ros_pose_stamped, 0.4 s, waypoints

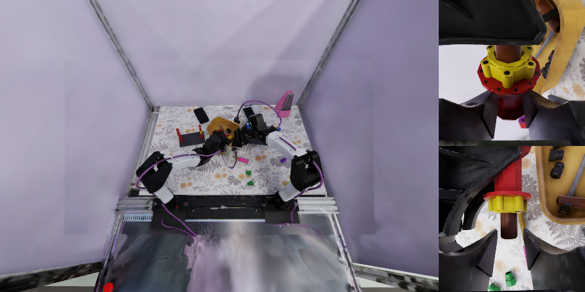R 319 -60 158, 25 76 -60, 78 -52 -35, 39. L 370 14 160, 75 -52 -40, -33 23 -91, 34. Camera -174 11 958, 51 2 -86, 1 -100 -2
right_pose: {position: {x: 0.3191, y: -0.0602, z: 0.1581}, orientation: {x: -0.822, y: -0.352, z: -0.294, w: 0.337}}
right_gripper: {position: 0.0390}
left_pose: {position: {x: 0.3701, y: 0.0137, z: 0.1596}, orientation: {x: -0.388, y: 0.743, z: -0.485, w: 0.251}}
left_gripper: {position: 0.0340}

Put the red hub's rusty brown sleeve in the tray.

right_pose: {position: {x: 0.3219, y: -0.0526, z: 0.1594}, orientation: {x: -0.824, y: -0.351, z: -0.290, w: 0.338}}
left_gripper: {position: 0.0000}
